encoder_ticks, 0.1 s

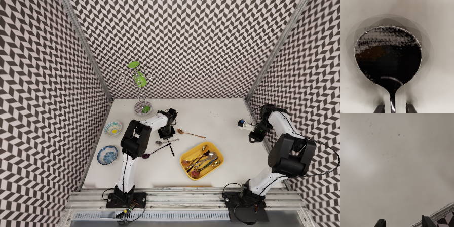R joints -20 98 79 -70 0 -70, 294 -409 116, 0 -1 -100, 77 -64 1, 34. L joints -30 124 91 -54 1 -49, 363 98 14, 4 -4 -100, 34 -94 5, 19. Camera -120 73 871, 63 0 -78, 0 -100 -1
1824,3161,2949,1248,2044,1250,34,1708,3457,3080,1439,2054,1487,19

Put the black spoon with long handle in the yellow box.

1824,3161,2949,1248,2044,1250,35,1711,3485,3075,1447,2058,1483,0
